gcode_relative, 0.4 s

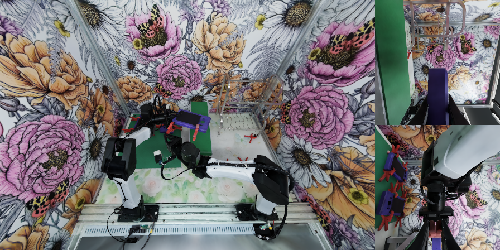R 300 161 275, 75 67 0, 0 -1 100, 18. L 453 99 275, 23 -97 -1, 0 -1 100, 22. Camera -65 58 796, 65 -1 -76, -1 -100 0

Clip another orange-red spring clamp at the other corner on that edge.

T1 G91 G1 X14.4 Y-8.3 Z0.6 A0.0 B0.0 C-0.2 S0.0
T2 G91 G1 X0.0 Y0.0 Z0.0 A0.0 B0.0 C0.0 S0.0
